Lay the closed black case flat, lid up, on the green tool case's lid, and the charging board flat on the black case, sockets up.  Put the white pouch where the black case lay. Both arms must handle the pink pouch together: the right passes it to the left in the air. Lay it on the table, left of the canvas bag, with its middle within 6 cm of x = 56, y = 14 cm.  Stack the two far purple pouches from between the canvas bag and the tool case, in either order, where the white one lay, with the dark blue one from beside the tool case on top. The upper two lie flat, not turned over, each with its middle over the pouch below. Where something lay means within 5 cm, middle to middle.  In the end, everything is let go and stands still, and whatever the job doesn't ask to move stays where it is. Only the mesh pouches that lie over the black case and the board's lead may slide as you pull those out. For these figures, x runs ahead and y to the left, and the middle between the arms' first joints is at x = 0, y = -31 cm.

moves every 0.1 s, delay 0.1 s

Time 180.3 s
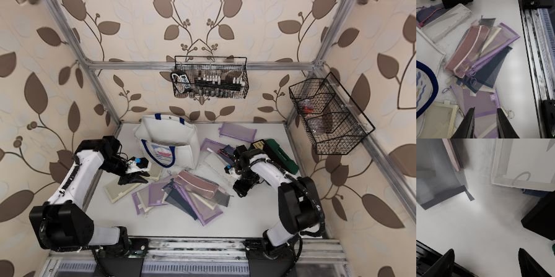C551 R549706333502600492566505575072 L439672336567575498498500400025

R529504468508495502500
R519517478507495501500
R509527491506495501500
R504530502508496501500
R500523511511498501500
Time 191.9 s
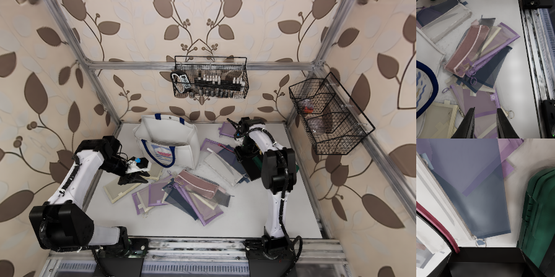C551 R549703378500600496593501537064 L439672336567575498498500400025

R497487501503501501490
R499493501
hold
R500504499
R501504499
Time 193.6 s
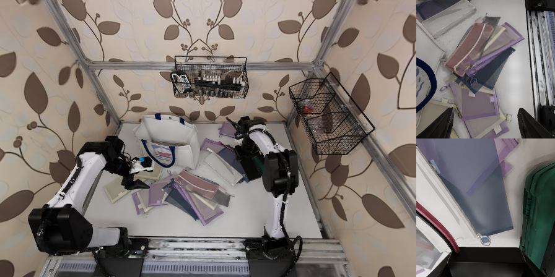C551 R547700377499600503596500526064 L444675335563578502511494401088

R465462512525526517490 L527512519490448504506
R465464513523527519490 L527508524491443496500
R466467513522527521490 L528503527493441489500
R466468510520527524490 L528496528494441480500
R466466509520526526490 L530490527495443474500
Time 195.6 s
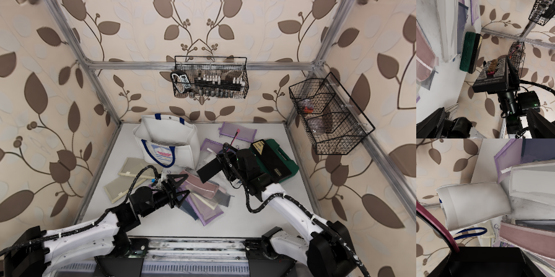C551 R514674359445550567532587461064 L482672332579514559494405530093

R492472508510500509490 L498473504499494481500
R493474506509499508490 L497480503501495488500
R493475506509499507490 L497485502502496491500
R494477505509499506490 L497487502503497493500
R495480504508499505490 L497488502503497494500
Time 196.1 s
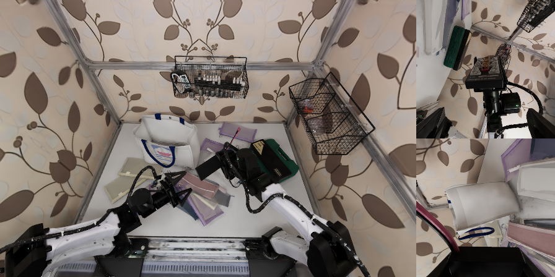C551 R513671361444545569527589464064 L482668333578506562482407532093

R496485503506499503490 L498490501503498495500
R498491502504500502490 L498492501502499496500
R499497501 L499495500
L499498500
hold
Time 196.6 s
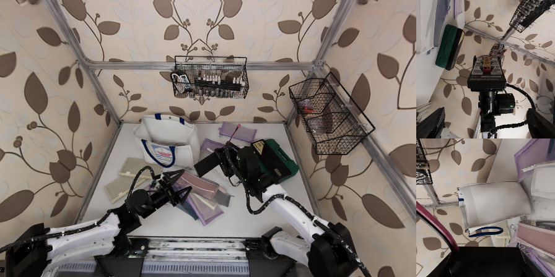C551 R512667361441538571524592470064 L482665333577501563477407530093

R501502500
R501502500
R501502500
R501502500
R501502500
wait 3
L506501505
L512501510
L522500518
L528491525
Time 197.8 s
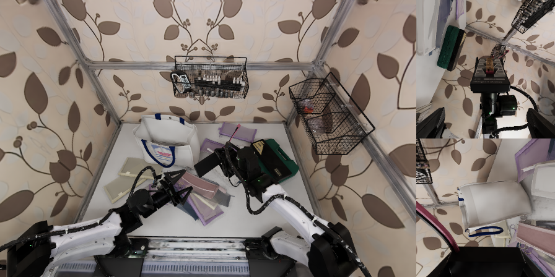C551 R512667361441539571524592470064 L484670335577506563481407533093

L530483527503500496500
L529475526505500493500
L526476522505500493500
R496501497499497500490 L525479520505501494500
R490501493499493500490 L524479516505502495500
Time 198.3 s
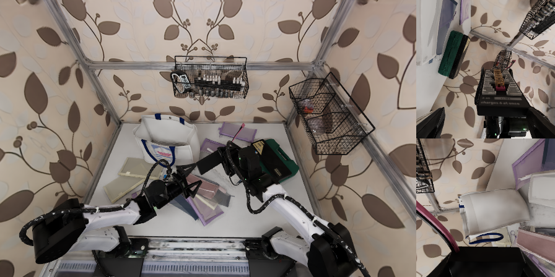C551 R517667364449539577522592468064 L493671344575507565480408533093

R485501490499491501490 L524478515505503495500
R480500487499488501490 L520478510505503495500
R476500484499486501490 L517478505505504495500
R473501482498483501490 L515479501504504496500
R473501482498483501490 L515479500504505496500
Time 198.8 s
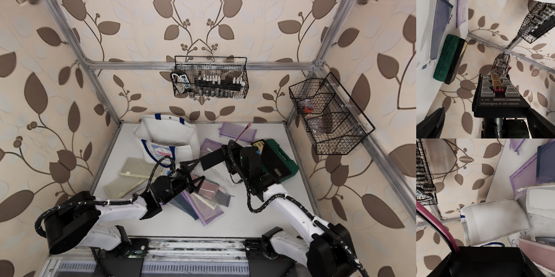C551 R520667366454539580520592467064 L495671348574507567479408532093

R473501482498483501490 L515479500504505496500
R473501482498483501490 L515480500504505496500
R473501482499483501490 L515480500504505496500
R472501482499483501490 L515480500504505496500
R473501482498483501490 L515480500504505496500
R473502482498483501490 L515480500504505496500
R472502482498483501490 L515480500504505496500
R473502482498483501490 L515480500504505496500
R472502482498483501490 L515480500504505496500
R472502482498483501490 L500500500500500500500
R473502482498483501490
R473502482498483501490
R473502482498483501490
R474501483499484501490 L502499501
R475501483498484501490 L502499501
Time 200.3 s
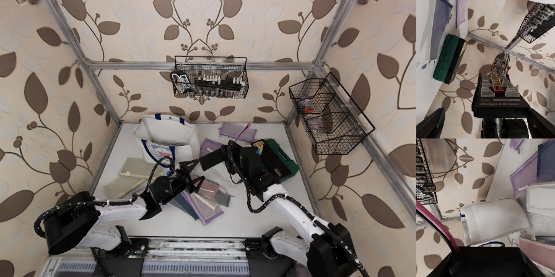C551 R519667366454539580520592467064 L494671348574506567479408532093

R475501483498484501490 L502499501
R480501487498484501490 L503499501
R485501491498484501490 L503499501
R491501496498484501490 L503499501
R497501501498485501490 L503499501
R501501505499487501490 L503496500501501500500
R505498508499491501490 L504493498501502499500
R510494512 L504489497502503498500
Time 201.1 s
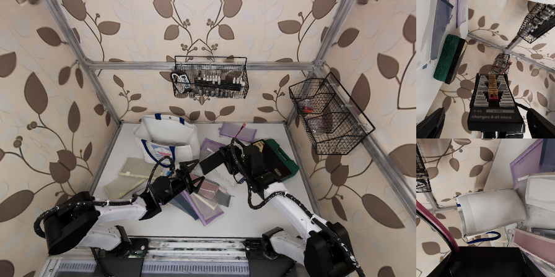C551 R516669364439541568526591468064 L494671348574507567479408532093

R515491515502504500490 L505485495503504497500
R514489515503506500490 L505482494504504497500
R514490516503507500490 L505479494504504496500
R515490517502508500490 L505480495504503496500
R516491517502509500490 L504484496503503497500
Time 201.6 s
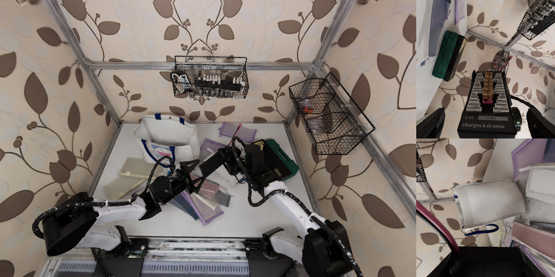C551 R516669364436540566526591469064 L495668346576504565478408532093

R514492515502508500490 L503489497503502498500
R510496510501506500490 L502489497503502498500
R506499506500504500490 L502489498503501498500
R503499504 L502489498503501498500
R501499502 L502490498502501498500
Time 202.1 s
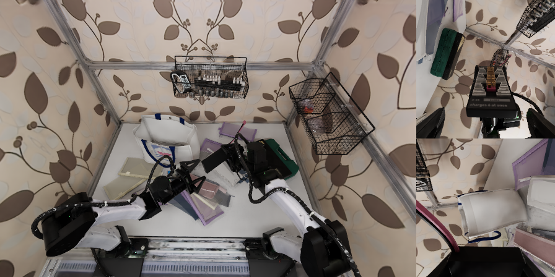C551 R519668367440540570525592469064 L496668346577504564478408531093

L501491499
L501494499
L500498500
hold
hold
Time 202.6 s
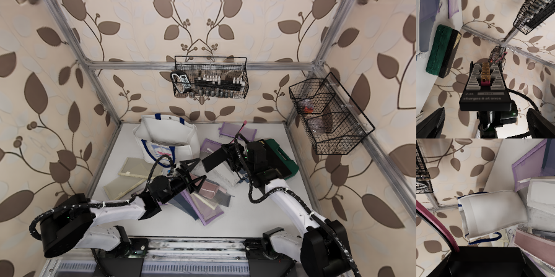C551 R520668367441540570524592468064 L496665346577501564477407530093

hold
R497499497
R494499495
R490499492
R485499488
R483499485
R485499484
R488499484
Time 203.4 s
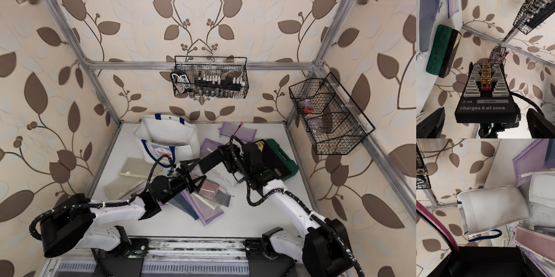C551 R514667365440540570525592469064 L496665346577501564477407530093

R489501484
R490504485
R492507486
R497508490
R500507493
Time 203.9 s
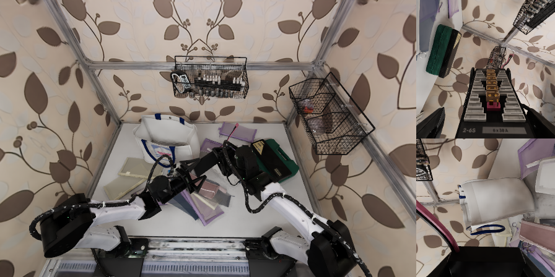C551 R509666361440539570524592469064 L496665346577501564477407530093

R502506494
R501506494
R501506493
R500506493
R500505494
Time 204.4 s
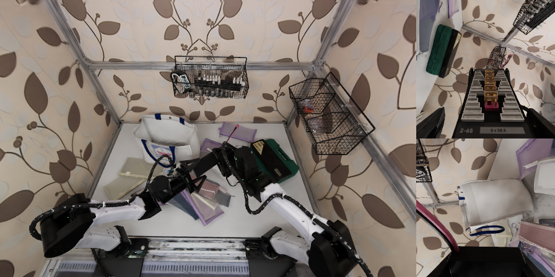C551 R510667360441539571524592469064 L496665346577501564477407530093

R500502497
hold
hold
hold
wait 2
L500501500500500500460
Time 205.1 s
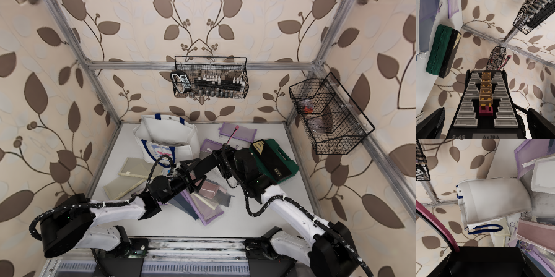C551 R510667360441539571524592469064 L496665346577501564477407530093

L500501500500500500460
L500501500500500501471
L500501500500500500482
L500501500500500500482
L500500500500500500482
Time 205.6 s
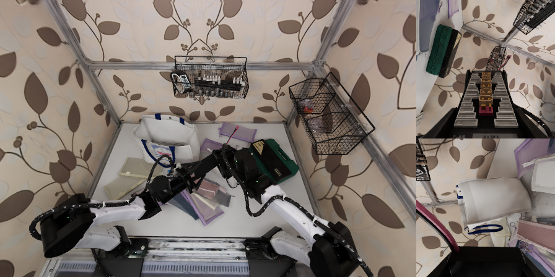C551 R510667360441539571524592469064 L496665346577501564477407530064

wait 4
R500500500500500500530
R500500500500500500530
R500501499500500500523
R500504499
R501506499 L500498500
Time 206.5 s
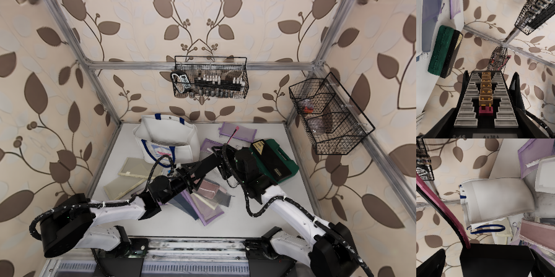C551 R509666360441537571523593471092 L496666346577503564478407531064

R501506499 L500498500
R501506499 L500498500
R501506499 L500498500
R501506499 L500498500
R501506499 L500498500
R504503496 L500498500
R506500493
R510496489
R512493487
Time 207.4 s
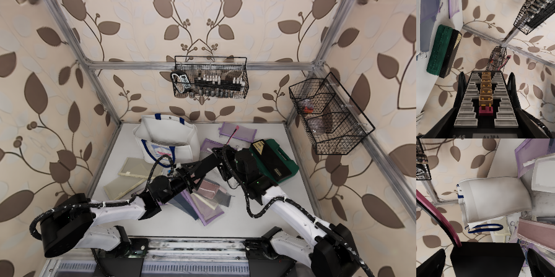C551 R511666358441539571524592470092 L496665346577502564477407530064

R513493486
R512495486
R507498483
R503500481
R496501480 L500501500504500504490
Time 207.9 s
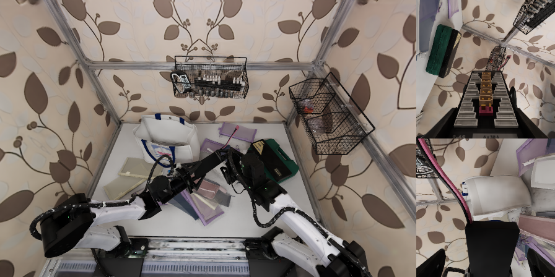C551 R514662352440537571523593471092 L496665346577501564477407530064

R491502480 L500501500507500506490
R491502484 L500501500516500514490
R494502488499503498500 L500500500524500520490
R499502494499504499500 L500500500533500527490
R503501499499504499500 L500500500539500532490
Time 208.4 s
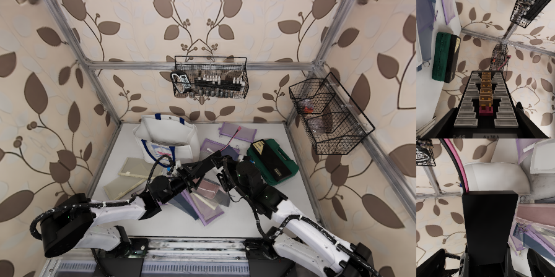C551 R508662344439538569525592471092 L496665346577501564492401512064

R505501502500504499500 L500500500543500535490
R504501502 L500500499544500537490
R503500501 L500500499545500537490
L500500500546500538490
L500500500546500538490
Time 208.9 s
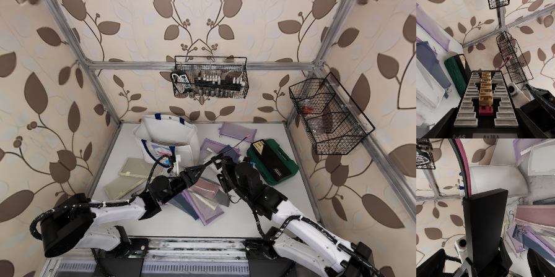C551 R510662345441539571525592470092 L496665346577501564533413462064

L500500500546500538490
L500500500546500538490
L500500500546500538490
L500500500546500538490
L500500500546500538490
